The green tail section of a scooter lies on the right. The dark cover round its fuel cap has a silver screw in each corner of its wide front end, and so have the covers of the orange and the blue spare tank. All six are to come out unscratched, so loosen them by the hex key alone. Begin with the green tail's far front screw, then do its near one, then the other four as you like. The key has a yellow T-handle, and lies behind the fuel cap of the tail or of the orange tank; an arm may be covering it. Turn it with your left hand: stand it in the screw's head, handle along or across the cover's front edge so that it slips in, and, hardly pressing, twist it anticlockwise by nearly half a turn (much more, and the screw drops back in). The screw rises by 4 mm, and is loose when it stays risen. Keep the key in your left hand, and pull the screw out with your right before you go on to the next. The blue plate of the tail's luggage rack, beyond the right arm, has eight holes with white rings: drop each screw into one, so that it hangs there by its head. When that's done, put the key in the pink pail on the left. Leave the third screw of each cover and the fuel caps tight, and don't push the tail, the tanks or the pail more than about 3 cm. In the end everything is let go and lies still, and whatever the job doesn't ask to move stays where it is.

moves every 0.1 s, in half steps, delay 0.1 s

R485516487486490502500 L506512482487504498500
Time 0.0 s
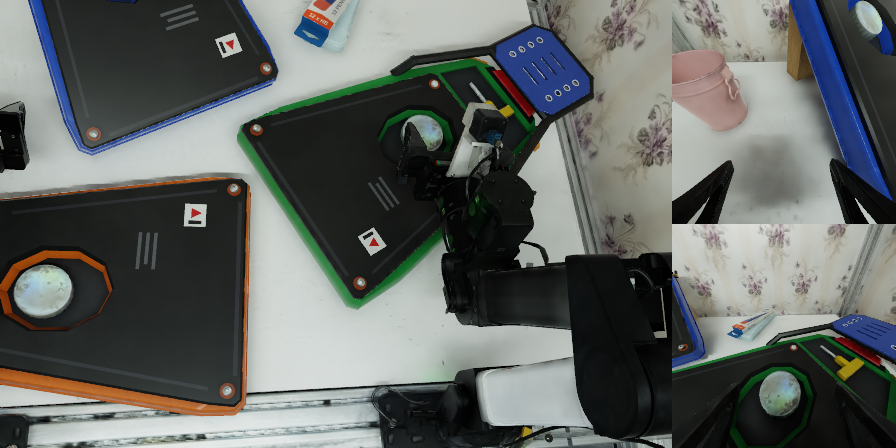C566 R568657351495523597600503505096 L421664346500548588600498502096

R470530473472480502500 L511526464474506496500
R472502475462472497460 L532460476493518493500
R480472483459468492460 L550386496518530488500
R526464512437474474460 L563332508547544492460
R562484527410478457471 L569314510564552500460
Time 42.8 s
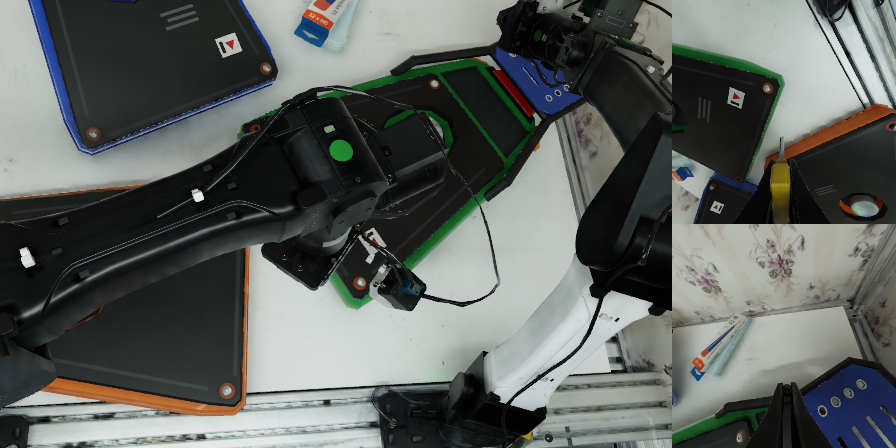C566 R595649395482558579598519508010 L525648300511599506440512421011

R572534513526488467500 L578528497510556497490
R541552508512490479500 L551528495507536497490
R521544508507492487500 L519524491503520502490
R514530508506494492500 L506516492500512503490
R511520508506496495500 L505514496499506502490
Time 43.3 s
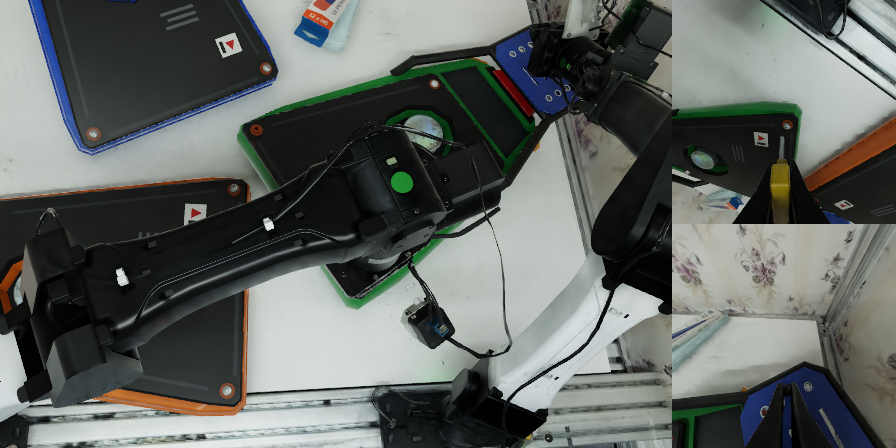C566 R607653395487551585599503514010 L538652299515599508420517442011

R513518507506496495500 L506512499
R513522507505498496500 L506512499
R514524505 L507514497
R514526505 L507514497
R514526505 L505516496
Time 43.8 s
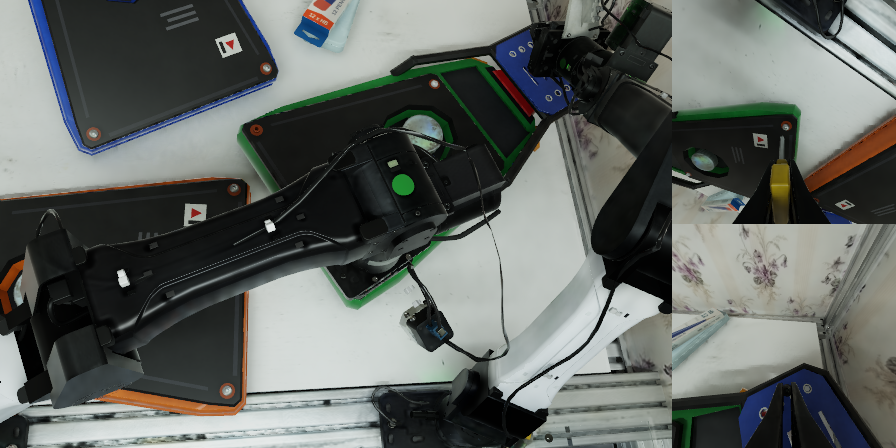C566 R607653395486550586599502515010 L538652299515599507419517443011

R514528505 L504518495
R514530505 L503514492
R514528505 L506502495
R512526504 L510490497
R512524504 L510486497502502494490
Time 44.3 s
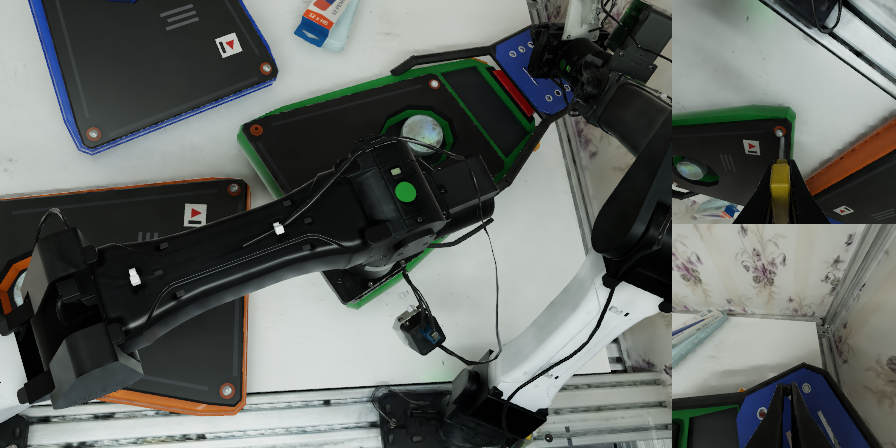C566 R607654395487550586599502515009 L537656298511599506419513443011

R512524504 L510484497502502494490
R512522504 L510484497502502494490
R509520504 L511484498500502493490
R505510504 L510484497500502493490
R502500504 L510486497500502493490
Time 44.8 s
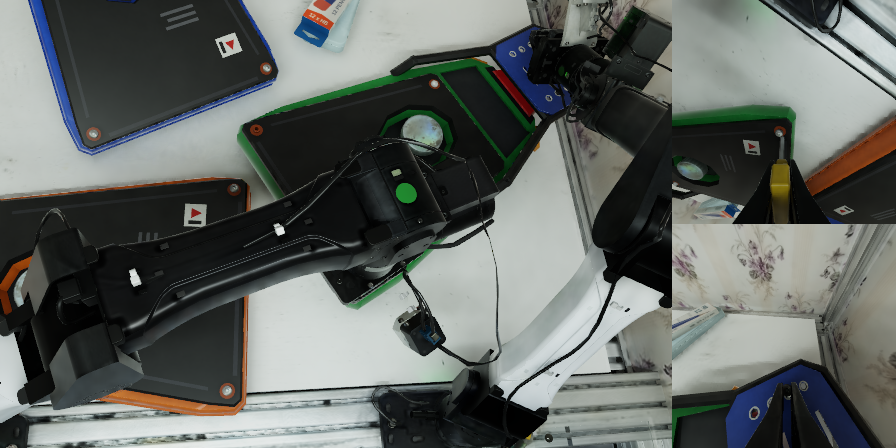C566 R609657396487550586599501515009 L537656298511599507419513443011

R500494503 L507488497
L507488497
L505494496
L497504498
L490512500498500506490
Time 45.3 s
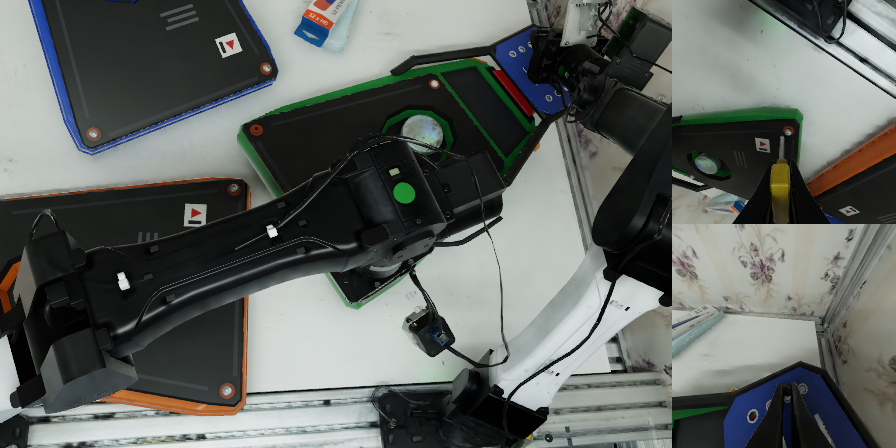C566 R609656396486549586599500516009 L539653298517598508419519444011

L490514500497498508490
L492514501498498506490
L492512501498498506490
L494512501
L494512501
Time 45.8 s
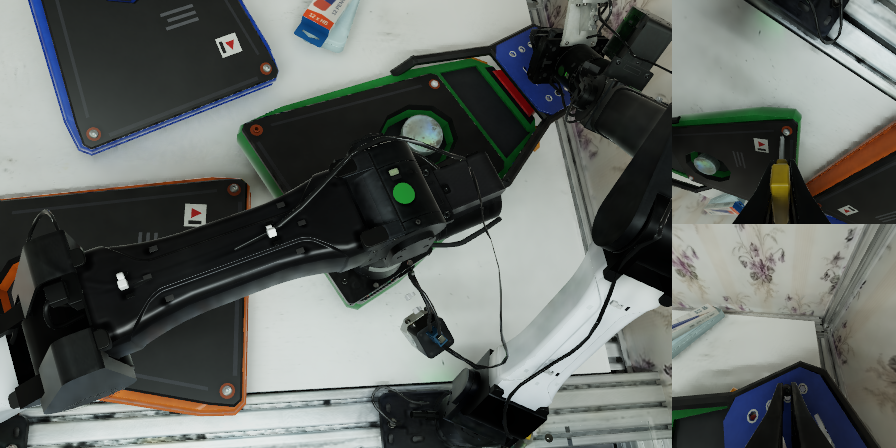C566 R609656396486549586599500516009 L539653298516598507419517445011

L499512502
L500510503
L502510501
L500508503
hold
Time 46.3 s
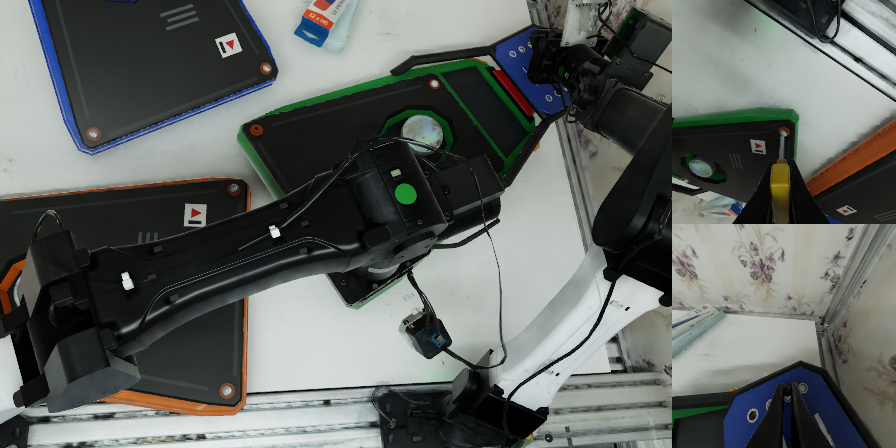C566 R609657396486549586599500516009 L538654297515599507418516444011

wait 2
R501498498 L501504498
R502496497 L500506497499500502490
R502498494 L500508497
R502498494 L498508499
R500498493 L498510499499500504490
R499500492498500499500 L500512500
R497500493 L500514500
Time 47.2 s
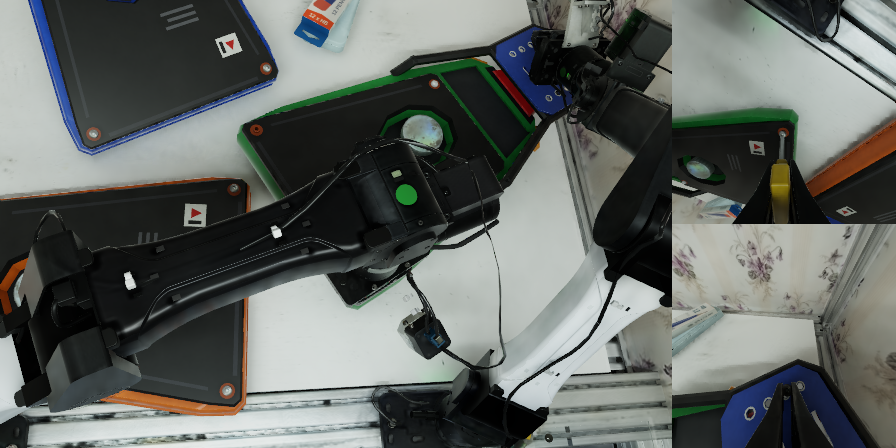C566 R610657396487549586599501515009 L538655297514599506418515444011

R496500492 L497510500
R497498493 L498504499
R496496495 L498504499
R498494496 L498504499
R500492497 L497504500
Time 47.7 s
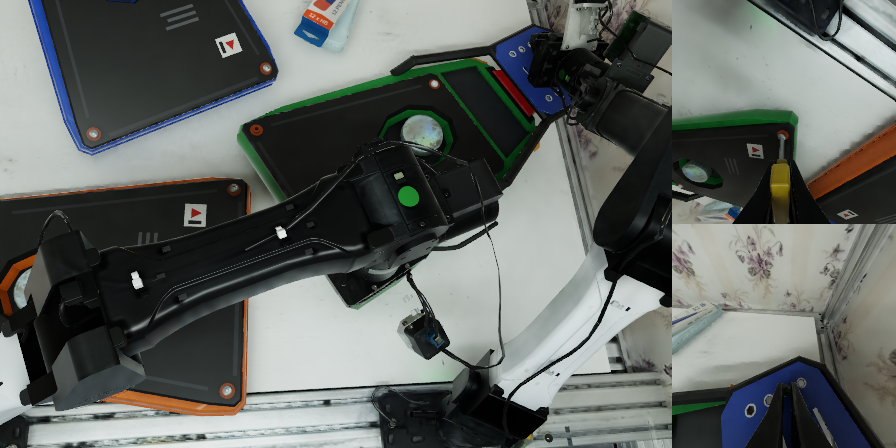C566 R610658395487551585599501515009 L538656298513599506418514444011

R498490499 L498504499
R500488500 L497504500
R500488500 L497504500
R500490500 L498504499
L498504499
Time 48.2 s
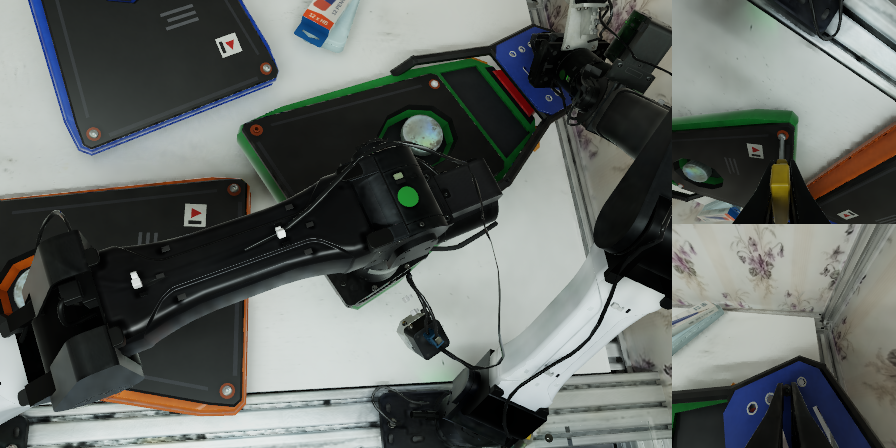C566 R609657395487550586599500515009 L538656298513599506418514444011

L498504499
L497504500
L497504500
L498504499
R500506500 L497504500
R500508500 L497504500
R500510500499500502500 L498504499
R500510503 L498504499
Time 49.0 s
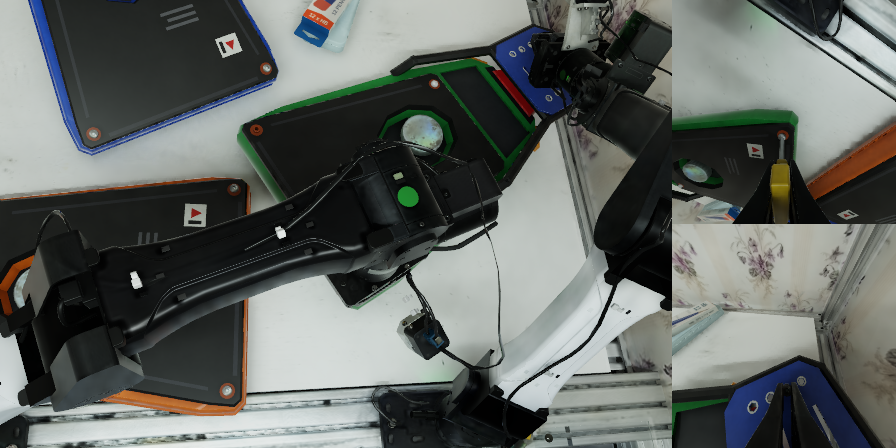C566 R609657394487550585599500515009 L538656298513599506418514444011

R500510503 L498504499
R500514503498500503500 L497504500
R500516503 L497504500
R500518503 L498504499
R500518503 L498504499
R499518504 L498504499
R499518504 L497504500
R500518503 L497504500
R500516503 L497504500
R499516504 L498504499
R500512503 L498504499
R499508502 L497504500
L497504500
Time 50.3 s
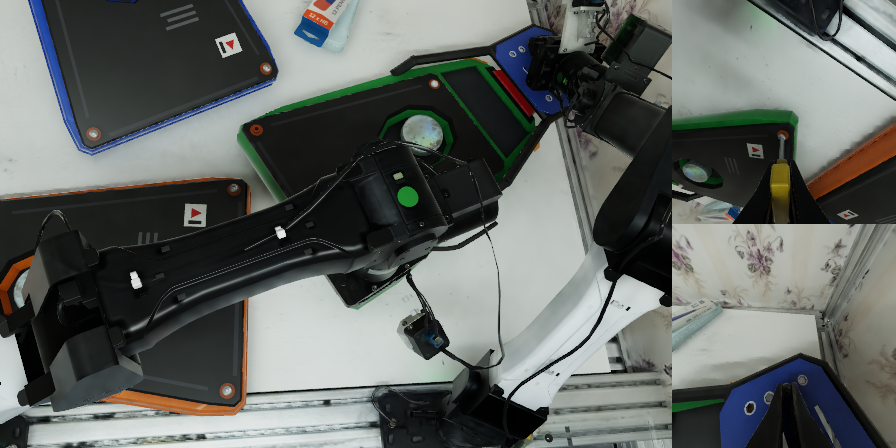C566 R609659394487551585599501515009 L538656298513599506418514444011

L497504500
L498504499
L497504500498488503490
L496504499496476502490
L494504498490444500490
L491504499486416499490
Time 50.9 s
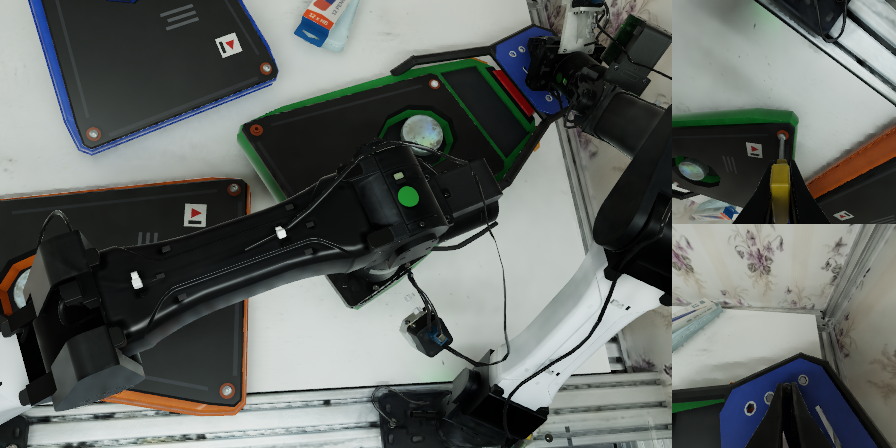C566 R609660394486551585599502515009 L538656298513599506422514439011

L491502499481384499490
L491502499478360496490
R500498500500500500509 L500498503476346492490
R500498500498500499509 L510494507476338485490
R498502499497500500507 L502494504477334488490
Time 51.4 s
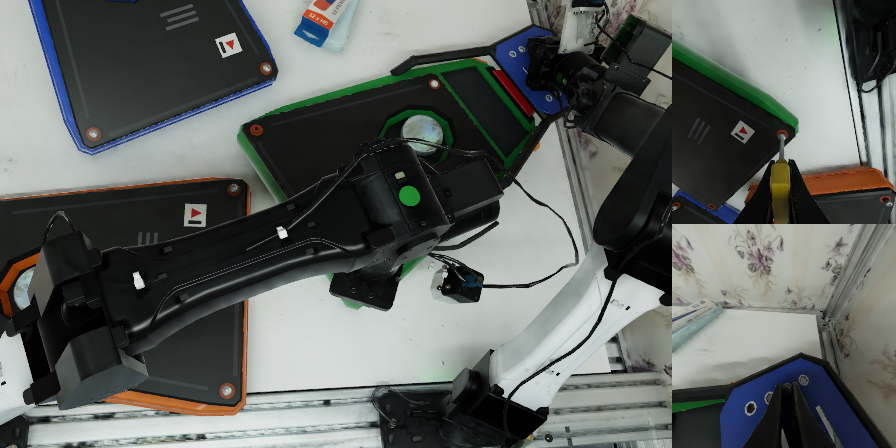C566 R609660394486551585599502515017 L538656297513599505492506401011

R500504497 L491494499474334491490
R499504494494500501500 L493494500475332490490
R498504489490502503500 L496492502474332488490
R501494488488504499500 L493496500474336491490
R502484487488506496500 L490498497474342491490
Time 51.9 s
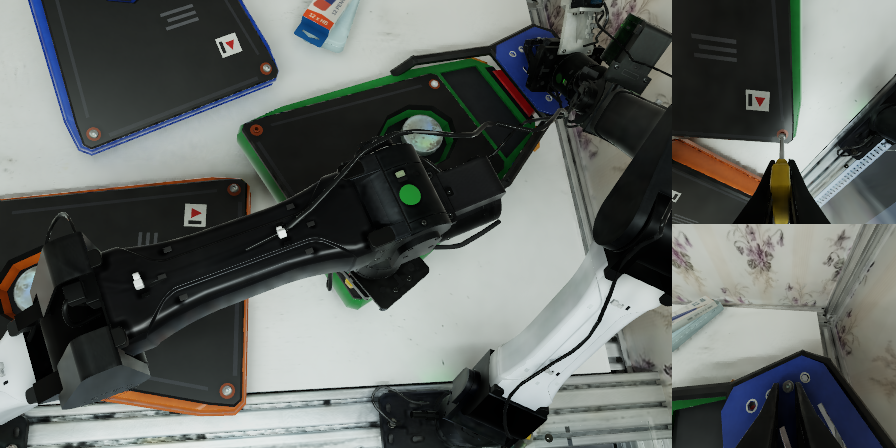C566 R609660394486553584599503515018 L538655297515599505572493431011

R486476475485508489510 L504494501479372488490
R473468463485508484510 L517490507487400483490
R429472441478500479506 L511482505493440485490
R390482423474492474500 L505474504498472489490
R367500401468484472500 L509458504503492482490
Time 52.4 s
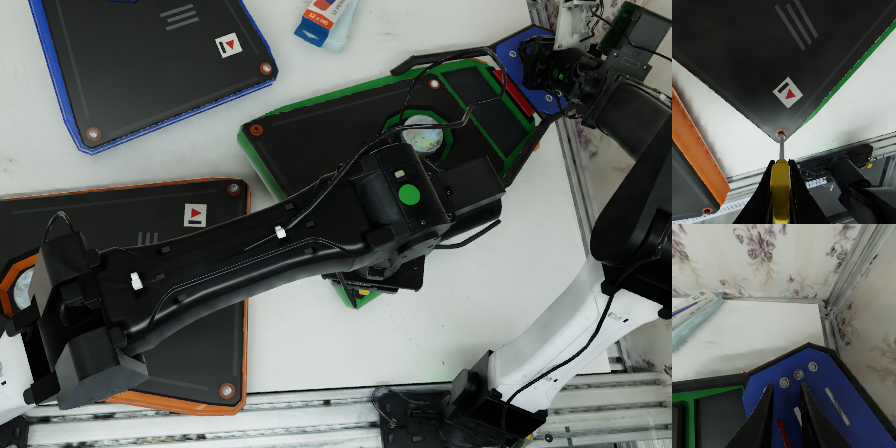C566 R603658389490561578599500513027 L539655297516599506598485489011

R363512386464482471500 L518442503506502477490
R375514375462482470500 L513428499509514474490
R384510370463482469500 L506416495509524470490
R394506364465480470500 L456424483511556481490
R399506356465480470500 L407434475514582495490
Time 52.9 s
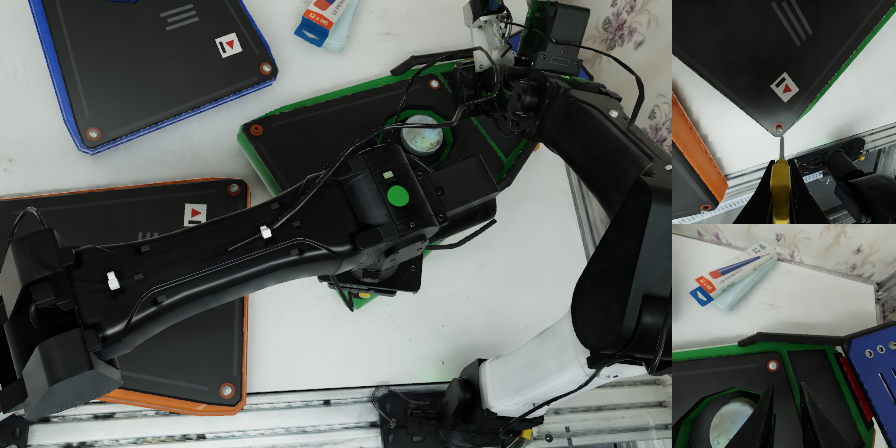C566 R574657370488577563595491529027 L538652294521598504597480485011

R412508345464480471500 L357450476515614511490
R418510337462480475500 L335462479518636520490
R432510328458482477500 L334472484517652524490
R441512319454484479500 L338476485516662526490
R456514308450486481500 L367476486515656521490
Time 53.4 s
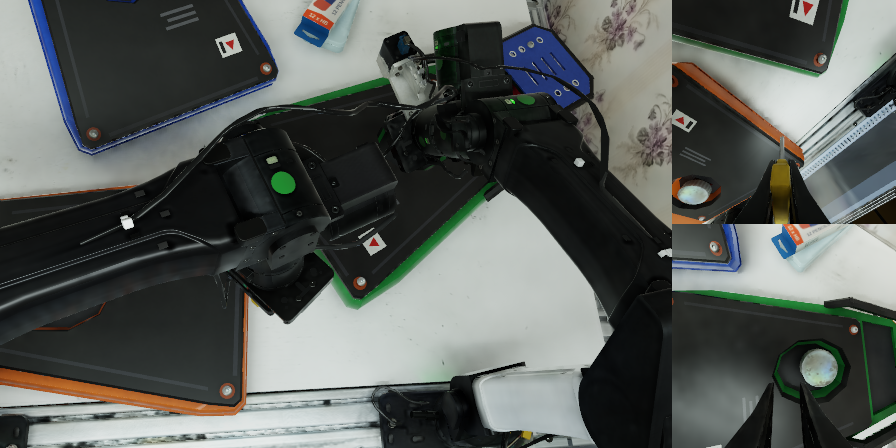C566 R549656341488590541585488551027 L506648288508600496559492420011

R468514299447486481500 L383478487513646517490
R483512308450488484500 L420478491510616510490
R490508320455490484500 L445478495506588505490
R497516357467494491500 L469480502504556501490
R495524390477496494500 L479482505506532499490
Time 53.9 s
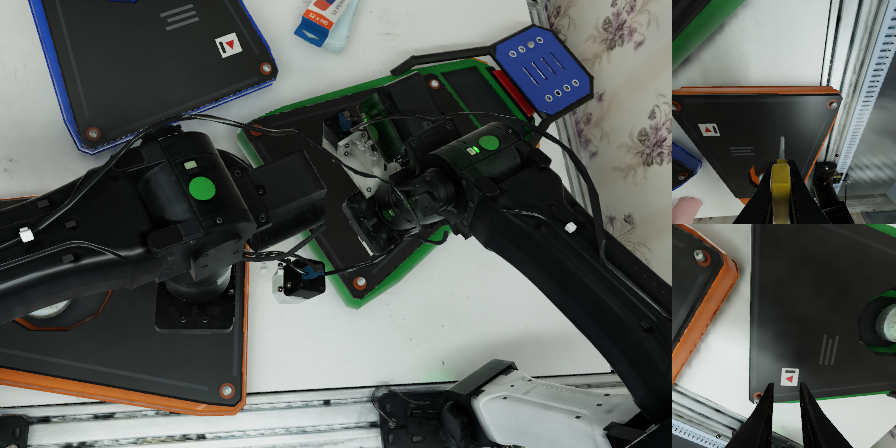C566 R539656311490598517577497564027 L491647285498600496497496400011

R505536425486500495500 L484482505506516499490
R509542447491500496500 L486480505506508499490
R518542461492502494500 L488480506505506496490
R521540468493502493500 L489480505505504496490
R515526476496500495500 L489482505
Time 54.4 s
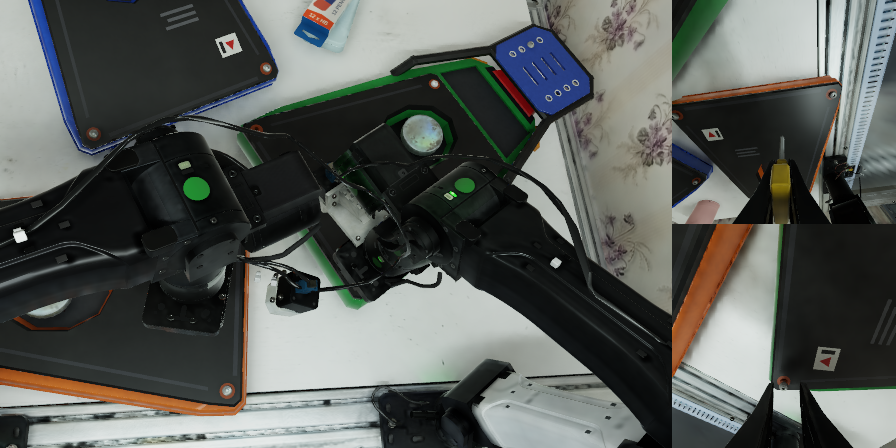C566 R539663301492599509577500564027 L490647286498600497490497401011

R511518481 L493490503
R511512485 L496498502
R511510485
R512510484498498496500
R512508484
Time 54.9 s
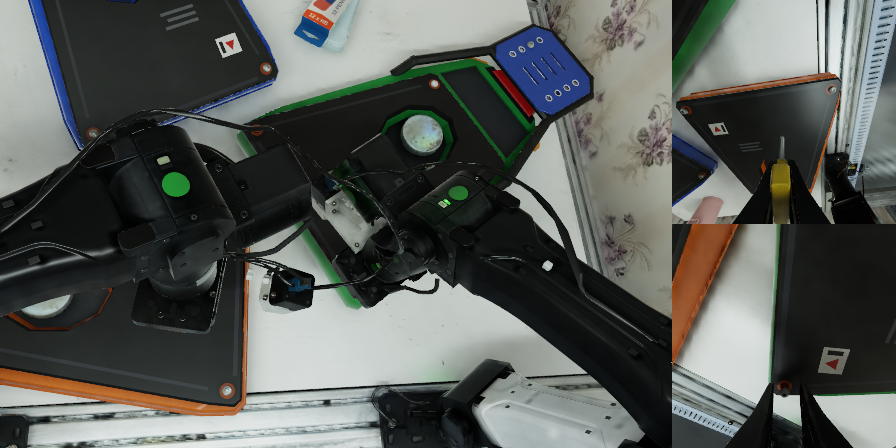C566 R540665300493599508578501563027 L489645286499600499489499401011

R512508484
R512508484
R512508484
R511506485
R511506485
R509504487
R507500490
R506500495
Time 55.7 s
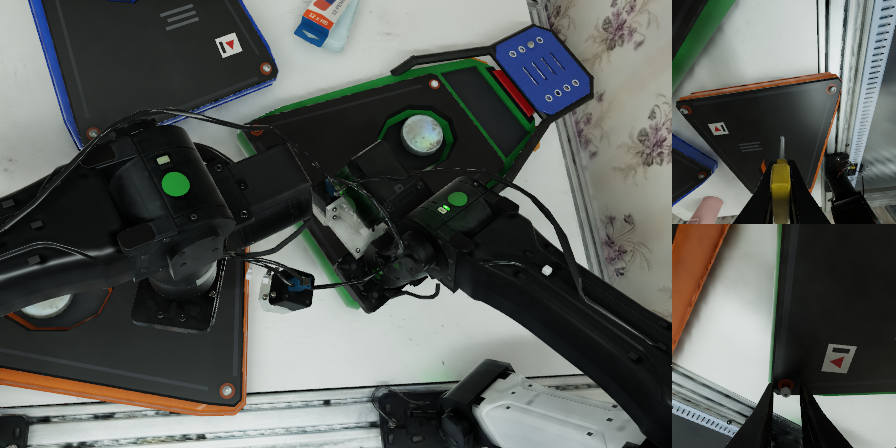C566 R541666299493599507577501564027 L489645286499600499489499401011

R505500496
R504502498
hold
hold
hold
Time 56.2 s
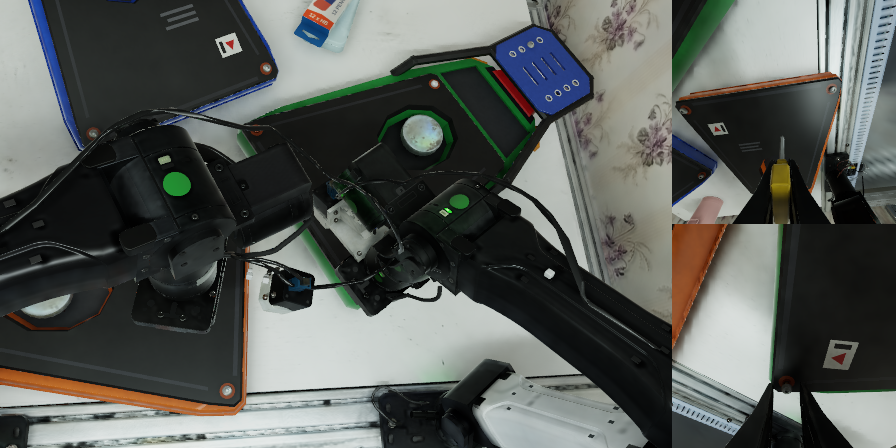C566 R541666298494600507577501564027 L489645286499600498490498401011

hold
hold
R500500500500500500480
R500500500500500500480
R500500500500500500490
hold
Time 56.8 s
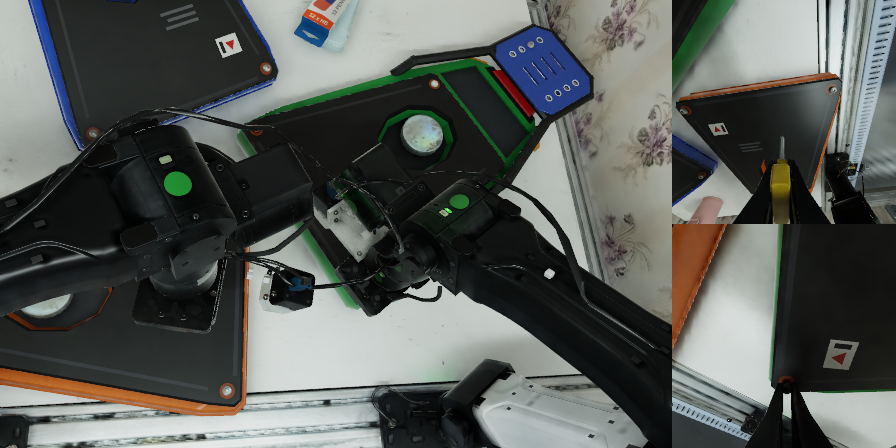C566 R541666298494600507577501564010 L489645286499600498490498401011

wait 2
R501500498498500499500
R504500495
R509498491495500496500
R511496488494500495500
R515488483492500494500
R518480478490500490500
R519466477490500490500
R520456475488500489500
R515448489492502494500
R499436514502502501500
